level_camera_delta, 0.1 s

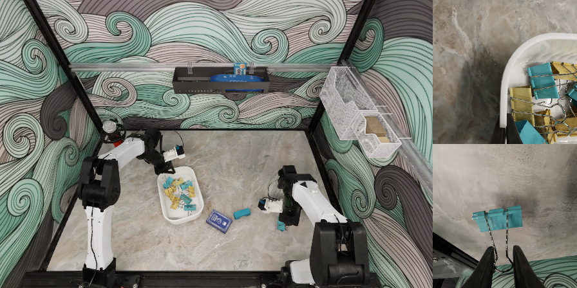R 267 818 337, 15 99 -6, 37 0 93, 19. L -202 838 573, 48 88 4, 32 -13 -94, 3. Camera 893, 0 75 66, 100 0 0

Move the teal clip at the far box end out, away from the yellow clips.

R498503505503501499481 L500500500500500500497
